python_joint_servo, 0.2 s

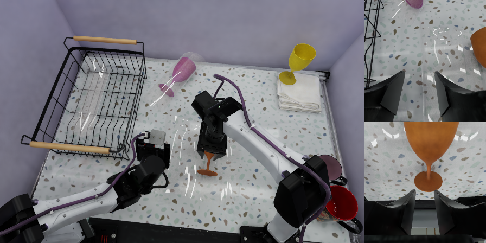R joints 34 104 88 -71 0 44, 251 -99 111, 2 3 -100, -17 -99 -3, 37. L joints -56 80 33 16 -42 -21, 283 76 99, 91 -15 -40, -17 -99 -2, 56. Camera 5 -14 867, 44 1 -90, 1 -100 0
right.servo_j([0.596, 1.821, 1.531, -1.237, -0.003, 0.766])
right.gripper.move(0.037)
left.servo_j([-0.969, 1.397, 0.575, 0.274, -0.726, -0.370])
left.gripper.move(0.056)

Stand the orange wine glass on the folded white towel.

right.servo_j([0.604, 1.826, 1.509, -1.261, 0.001, 0.782])
right.gripper.move(0.036)
left.servo_j([-0.969, 1.397, 0.574, 0.274, -0.722, -0.370])
